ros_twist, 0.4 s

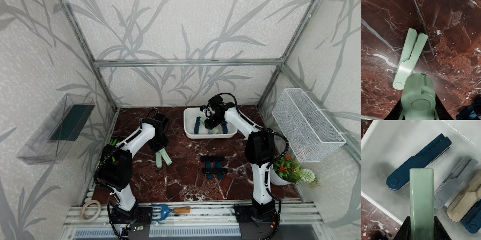R 468 -116 117, 28 24 -93, 61 -79 -2, 26. L 311 174 105, 6 -6 -100, 53 -85 8, 31. Camera -121 61 882, 64 0 -77, -1 -100 -1

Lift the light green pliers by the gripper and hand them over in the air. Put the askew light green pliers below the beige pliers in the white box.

right_twist: {linear: {x: 0.080, y: -0.073, z: 0.000}, angular: {x: 0.00, y: 0.00, z: -0.03}}
right_gripper: {position: 0.023}
left_twist: {linear: {x: 0.007, y: -0.063, z: -0.003}, angular: {x: -0.02, y: -0.03, z: -0.07}}
left_gripper: {position: 0.028}
